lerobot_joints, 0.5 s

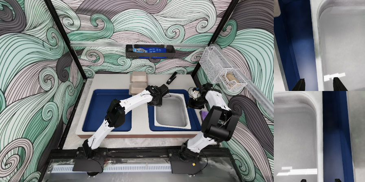R joints -22 94 72 -59 -11 -16, 314 -398 127, 22 12 -97, -9 -99 -14, 41. L joints -55 138 132 -64 -11 -47, 337 -129 127, 35 -18 -92, -13 -98 14, 41. Camera -142 21 857, 63 -1 -77, 2 -100 2
{"right_j1.pos": -22.3, "right_j2.pos": 94.4, "right_j3.pos": 72.1, "right_j4.pos": -59.0, "right_j5.pos": -11.1, "right_j6.pos": -15.6, "right_grip.pos": 45, "left_j1.pos": -55.0, "left_j2.pos": 137.8, "left_j3.pos": 132.3, "left_j4.pos": -64.5, "left_j5.pos": -10.5, "left_j6.pos": -47.2, "left_grip.pos": 45}

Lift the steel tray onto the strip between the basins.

{"right_j1.pos": -22.3, "right_j2.pos": 94.4, "right_j3.pos": 72.1, "right_j4.pos": -59.0, "right_j5.pos": -11.1, "right_j6.pos": -15.6, "right_grip.pos": 45, "left_j1.pos": -55.2, "left_j2.pos": 141.3, "left_j3.pos": 138.8, "left_j4.pos": -70.7, "left_j5.pos": -8.7, "left_j6.pos": -51.6, "left_grip.pos": 45}
